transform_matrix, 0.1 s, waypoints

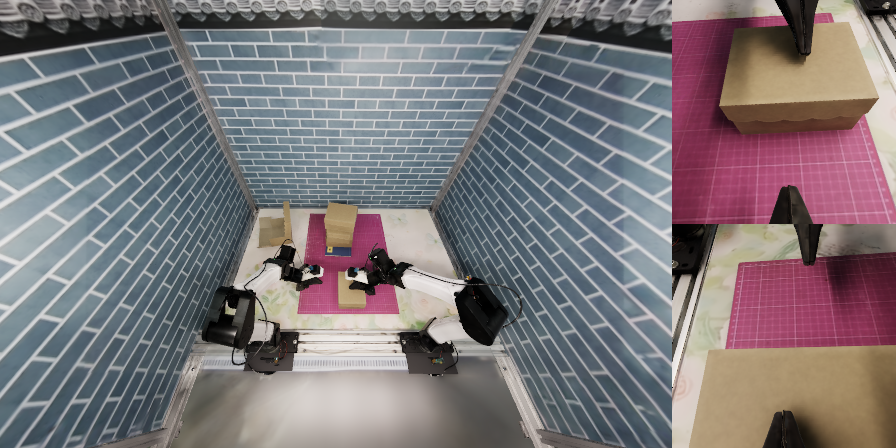R 189 -15 94, -7 76 -65, 100 2 -8, 1. L 211 129 95, -1 -82 -57, -100 4 -3, 2. Camera -123 62 884, 64 -1 -76, 0 -100 1
right matrix: 0.046 0.997 -0.067 0.189 0.653 0.021 0.757 -0.015 0.756 -0.078 -0.650 0.094; gripper: 0.001
left matrix: -0.048 -0.999 -0.011 0.211 -0.565 0.036 -0.824 0.129 0.824 -0.033 -0.566 0.095; gripper: 0.002

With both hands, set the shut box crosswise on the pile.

right matrix: -0.079 0.986 -0.144 0.175 0.607 0.162 0.778 -0.047 0.791 -0.026 -0.611 0.112; gripper: 0.000
left matrix: -0.078 -0.996 -0.033 0.219 -0.546 0.071 -0.835 0.114 0.834 -0.047 -0.550 0.065; gripper: 0.001
